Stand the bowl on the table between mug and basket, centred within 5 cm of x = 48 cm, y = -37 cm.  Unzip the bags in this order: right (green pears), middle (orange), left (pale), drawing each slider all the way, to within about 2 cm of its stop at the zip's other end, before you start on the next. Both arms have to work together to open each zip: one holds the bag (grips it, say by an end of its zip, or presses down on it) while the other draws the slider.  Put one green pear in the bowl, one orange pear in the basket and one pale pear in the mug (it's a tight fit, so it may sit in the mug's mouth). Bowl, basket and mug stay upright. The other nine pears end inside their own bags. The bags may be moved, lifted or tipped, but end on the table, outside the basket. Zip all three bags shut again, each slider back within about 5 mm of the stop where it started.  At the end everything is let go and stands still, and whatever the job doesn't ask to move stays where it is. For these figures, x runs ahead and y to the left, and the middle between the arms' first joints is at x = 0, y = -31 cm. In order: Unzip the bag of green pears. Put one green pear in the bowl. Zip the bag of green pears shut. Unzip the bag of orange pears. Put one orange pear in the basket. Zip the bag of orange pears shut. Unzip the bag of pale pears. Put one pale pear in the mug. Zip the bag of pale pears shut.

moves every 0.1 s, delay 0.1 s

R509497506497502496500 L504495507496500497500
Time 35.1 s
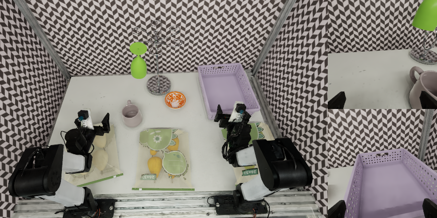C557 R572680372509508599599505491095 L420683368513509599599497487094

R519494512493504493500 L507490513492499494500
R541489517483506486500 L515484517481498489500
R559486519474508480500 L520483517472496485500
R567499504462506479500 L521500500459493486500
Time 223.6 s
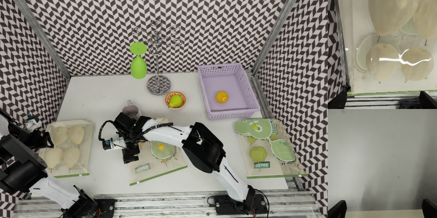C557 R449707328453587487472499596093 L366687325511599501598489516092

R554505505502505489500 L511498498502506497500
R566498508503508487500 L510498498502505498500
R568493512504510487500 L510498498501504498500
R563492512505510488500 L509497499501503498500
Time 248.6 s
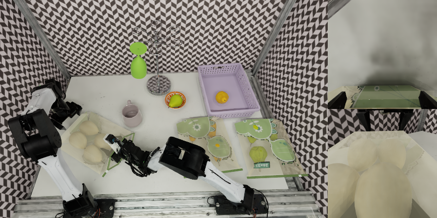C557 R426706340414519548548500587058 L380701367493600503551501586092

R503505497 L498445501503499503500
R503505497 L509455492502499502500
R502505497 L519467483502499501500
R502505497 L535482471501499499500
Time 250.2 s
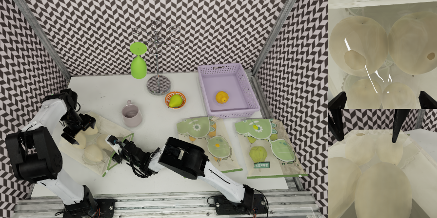C557 R428709341415520549550499587058 L405697345503600495553503585092

R512496491 L493529502496497503500
R512495490 L491529502496497503500
R511495490 L491528502496497504500
R508495491 L488528503497497506500
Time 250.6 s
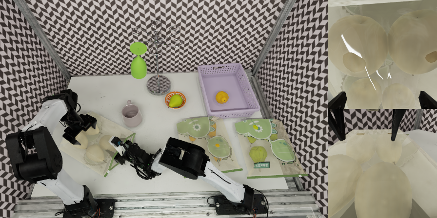C557 R432709339415518549550499587058 L407698345507600495553501585092

R505495493 L485528504497497507500
R502494494 L483528504497497508500
R501495494 L483528504497497509500
R501494494 L483527505497497509500
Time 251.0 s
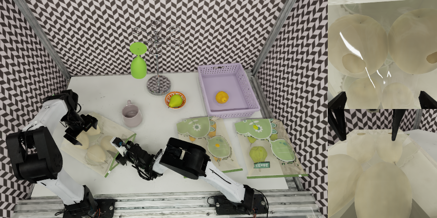C557 R433709339415518549550499587057 L408698345509599494553500585092

R501495494 L483528505497497509500
R501494494 L482528505497497509500
R501495495 L482528505497497509500
R500495495 L481528505497497509500
R500495495 L481528505497497509500
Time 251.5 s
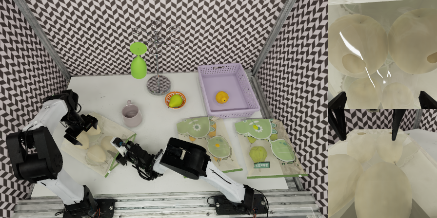C557 R433709339415518549550499587057 L408698345509599494553500585092

R499495496498500496490 L481528505497497509500
R498495498496500493490 L482527505497497509500
R497496499494500489490 L482528505497497509500
R495496501492500487490 L482528505497497509500
R494497502491500485490 L482528505497497509500
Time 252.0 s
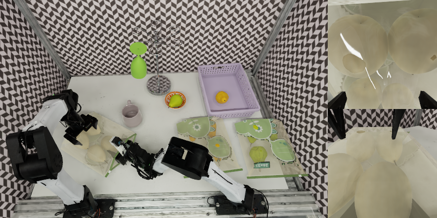C557 R434708339416523549550499586057 L408697345508599494553500585092

R494500503490500483490 L483530504497497508500
R500504500491499486490 L486532501496497507500
R506508495493499488490 L489533499494497505500
R511511492494499491490 L490534499494497504500
